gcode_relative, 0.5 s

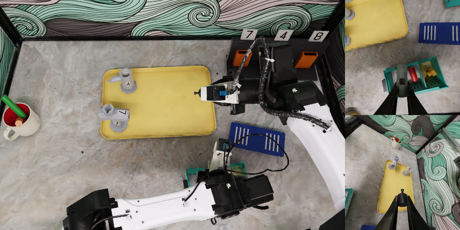R 363 -84 269, 26 82 -50, 86 4 51, 18. L 197 -107 117, 53 1 -85, -13 -99 -9, 20. Camera 3 2 901, 43 -1 -90, 0 -100 0

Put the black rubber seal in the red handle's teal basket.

T1 G91 G1 X0.1 Y-0.2 Z-0.8 A0.0 B0.0 C0.0 S0.0
T2 G91 G1 X-1.7 Y-14.6 Z-11.0 A1.7 B1.6 C4.4 S0.0
